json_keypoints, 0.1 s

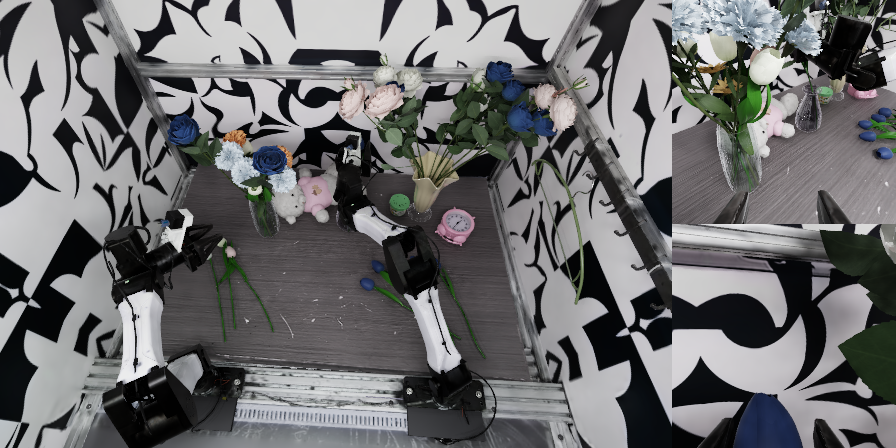R 625 -73 267, 96 -22 14, -23 -97 6, 44. L 286 280 278, 72 -67 -18, -67 -74 2, 38. Camera -164 -40 997, 56 3 -83, 5 -100 0
{"right": {"points": [508.9, -46.0, 249.7, 632.0, -41.6, 264.9, 617.3, -103.4, 268.8]}, "left": {"points": [199.2, 359.7, 299.6, 266.7, 258.6, 278.4, 305.4, 301.1, 277.0]}}

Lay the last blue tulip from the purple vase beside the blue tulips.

{"right": {"points": [510.1, -46.0, 246.4, 632.6, -43.1, 261.2, 620.1, -98.9, 264.4]}, "left": {"points": [199.3, 359.8, 299.6, 266.7, 258.6, 278.4, 305.6, 301.3, 277.0]}}
